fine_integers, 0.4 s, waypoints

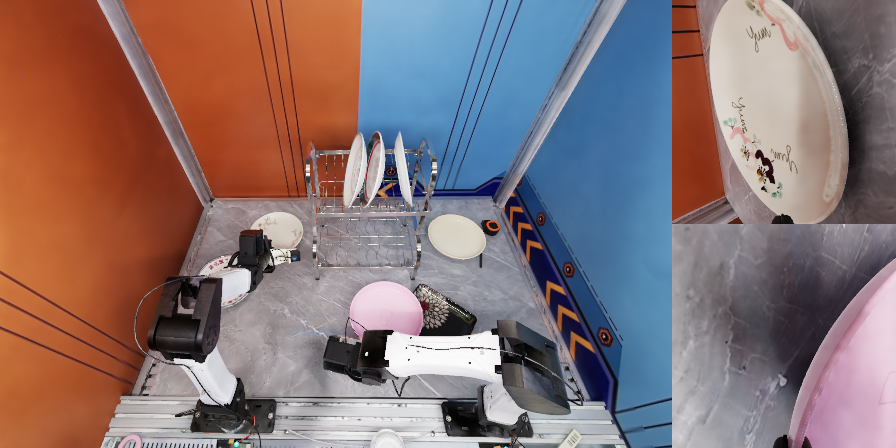R 141 -50 87, 47 -15 -87, 84 -22 50, 4. L 458 281 81, 79 0 -61, -61 -1 -79, 0. Camera -114 35 889, 64 3 -77, 1 -100 -2
14074,-4993,8658,21359,16298,4112,361,45772,28127,8123,-16786,16731,-8292,0

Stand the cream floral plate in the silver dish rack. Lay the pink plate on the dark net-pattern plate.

15485,-11140,9125,22886,14149,3530,0,45771,28126,8122,-16778,16736,-8278,0
